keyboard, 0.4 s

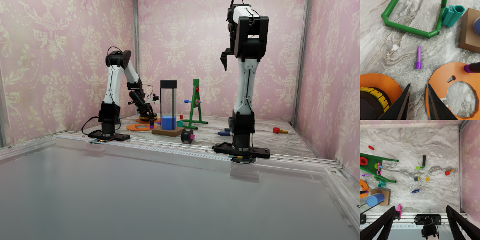R 268 -56 1024, 14 91 40, 94 1 -35, 94. L -175 229 1279, 61 78 -14, -17 -4 -98, 31. Camera 273, 0 19 98, 100 0 0

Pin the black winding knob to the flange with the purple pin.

L> a2 w1 q1
